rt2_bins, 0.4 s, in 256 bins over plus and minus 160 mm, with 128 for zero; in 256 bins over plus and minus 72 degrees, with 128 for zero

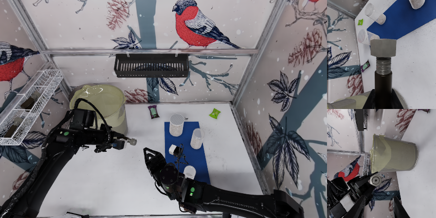R 228 29 281, 81 56 -15, -7 -16 -98, 41. L 308 153 267, 38 -64 -67, -74 22 -63, 21. Camera -83 -33 894, 67 0 -75, 0 -100 0

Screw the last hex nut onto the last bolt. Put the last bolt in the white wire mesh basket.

0 111 101 144 128 127 131 141 137 188 195 130 123 165 255
